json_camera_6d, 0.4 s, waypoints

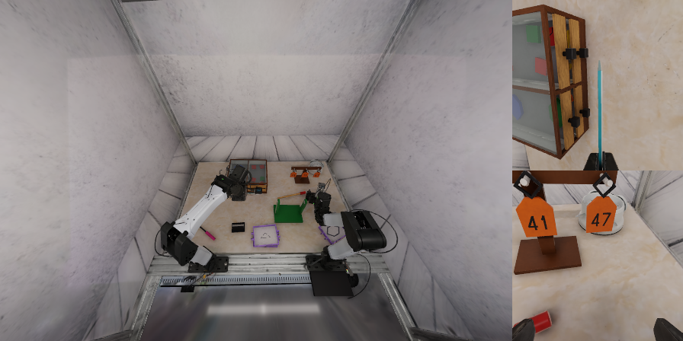R 397 143 939, 25 -44 86, 97 13 -22, 88. L -69 123 786, 19 28 94, -2 96 -28, 2. Camera 902, 0 -65 -76
{"right": {"position": [0.397, 0.143, 0.939], "rotation": [0.020, -0.890, -0.456, 0.967, 0.133, -0.217], "gripper": 0.088}, "left": {"position": [-0.069, 0.123, 0.786], "rotation": [0.981, -0.033, -0.193, -0.023, 0.959, -0.283], "gripper": 0.002}}

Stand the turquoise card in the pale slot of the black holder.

{"right": {"position": [0.397, 0.143, 0.939], "rotation": [0.020, -0.890, -0.456, 0.967, 0.133, -0.217], "gripper": 0.088}, "left": {"position": [-0.113, 0.230, 0.744], "rotation": [0.970, -0.178, -0.166, 0.047, 0.804, -0.593], "gripper": 0.000}}
